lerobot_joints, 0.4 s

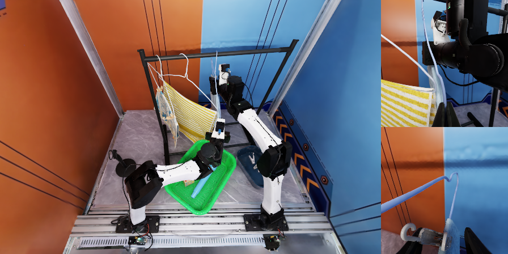R joints 22 118 120 -3 4 2, 586 -82 415, 95 30 0, 30 -95 -2, 49. L joints -62 105 72 58 -47 18, 341 -81 357, 94 -21 28, -22 -97 1, 4. Camera -129 54 877, 64 -1 -77, -1 -100 0
{"right_j1.pos": 21.8, "right_j2.pos": 118.3, "right_j3.pos": 120.0, "right_j4.pos": -2.7, "right_j5.pos": 3.9, "right_j6.pos": 2.1, "right_grip.pos": 53, "left_j1.pos": -61.5, "left_j2.pos": 105.4, "left_j3.pos": 72.4, "left_j4.pos": 57.8, "left_j5.pos": -47.2, "left_j6.pos": 18.1, "left_grip.pos": 4}

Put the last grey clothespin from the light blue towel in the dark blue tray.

{"right_j1.pos": 23.6, "right_j2.pos": 120.1, "right_j3.pos": 122.4, "right_j4.pos": -1.1, "right_j5.pos": 13.2, "right_j6.pos": 3.0, "right_grip.pos": 34, "left_j1.pos": -61.5, "left_j2.pos": 105.4, "left_j3.pos": 72.4, "left_j4.pos": 57.8, "left_j5.pos": -47.2, "left_j6.pos": 18.1, "left_grip.pos": 0}
